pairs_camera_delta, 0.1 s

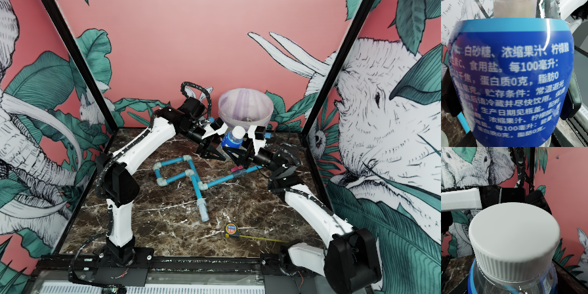R 32 -15 671, -90 -42 11, 40 -69 60, 59. L 18 16 713, 86 52 4, -38 68 -63, 59. Camera 882, 2 -65 -76

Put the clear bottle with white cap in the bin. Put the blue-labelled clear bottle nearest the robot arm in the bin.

R: position x=-5 y=+2 z=+7 rotation rx=-2.0 ry=+0.0 rz=-1.2 grip=-23 | L: position x=+0 y=-1 z=+0 rotation rx=+0.1 ry=-0.2 rz=-0.2 grip=-22
